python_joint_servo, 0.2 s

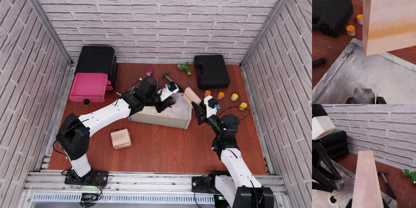R joints 2 58 22 35 -37 -1, 322 -195 233, 78 62 -4, 62 -78 -1, 21. L joints -41 103 80 -12 20 14, 350 -85 192, 34 -76 -55, -91 -41 1, 22. Camera -94 -28 961, 48 2 -88, 6 -100 1
right.servo_j([0.038, 1.010, 0.378, 0.603, -0.638, -0.014])
right.gripper.move(0.021)
left.servo_j([-0.723, 1.803, 1.399, -0.216, 0.348, 0.243])
left.gripper.move(0.022)

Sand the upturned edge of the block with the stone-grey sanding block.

right.servo_j([0.195, 1.127, 0.395, 0.735, -0.481, -0.002])
right.gripper.move(0.005)
left.servo_j([-0.690, 1.615, 1.286, -0.278, 0.201, 0.138])
left.gripper.move(0.005)
